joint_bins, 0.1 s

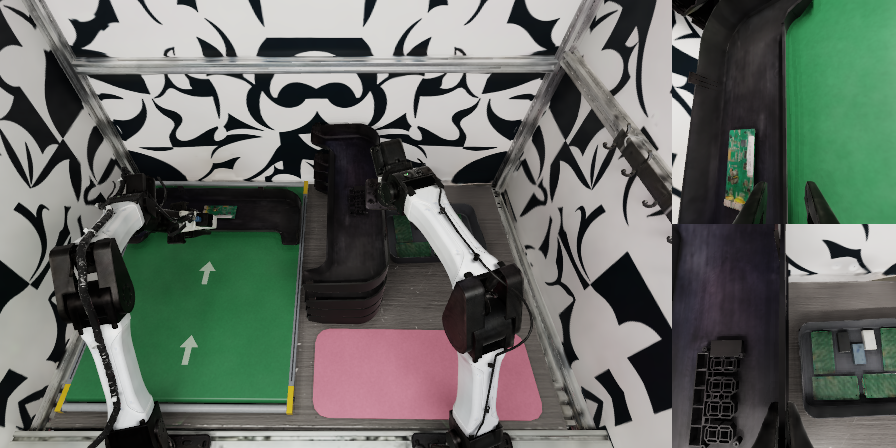R joints 19 115 112 -50 11 16, 507 -165 223, 62 1 -79, -1 -100 -2, 4. L joints 13 129 103 -42 40 104, 517 296 89, 38 -59 -71, -88 1 -48, 24. Camera -104 -43 911, 61 -1 -79, -1 -100 1

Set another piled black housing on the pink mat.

124 121 119 132 118 116 0 127 122 120 133 131 127 68
